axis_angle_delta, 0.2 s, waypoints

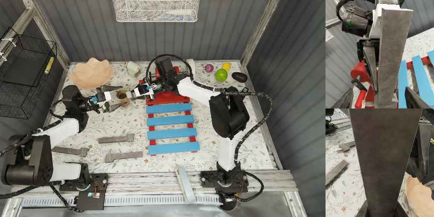R 310 85 221, -18 94 -29, 77 32 56, 24. L 294 128 246, 31 -95 -2, -81 -25 -53, 65. Camera -177 -38 863, 54 -1 -84, -2 -100 -1

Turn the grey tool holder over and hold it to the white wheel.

right position: -0.3 -3.9 -1.3; rotation: -0.94 -0.34 -0.09 16.6; gripper: 0.0
left position: -0.1 0.3 0.2; rotation: 0.36 0.75 -0.56 4.6; gripper: 6.6
